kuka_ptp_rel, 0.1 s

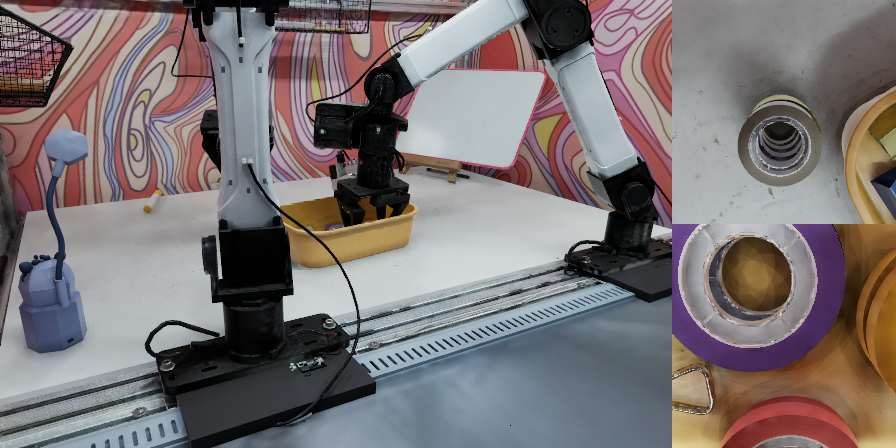R joints 58 119 87 -54 6 52, 233 29 33, 14 0 -99, 9 -100 1, 63. L joints -14 86 70 -56 3 9, 317 216 143, 27 -12 -96, -38 -92 1, 54. Camera -461 437 320, 85 -42 -32, -45 -89 0

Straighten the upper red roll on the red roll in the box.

R: PTP_REL {A1 0.01, A2 -0.46, A3 1.38, A4 -1.84, A5 0.02, A6 0.00}
R: GRIP(68.6)
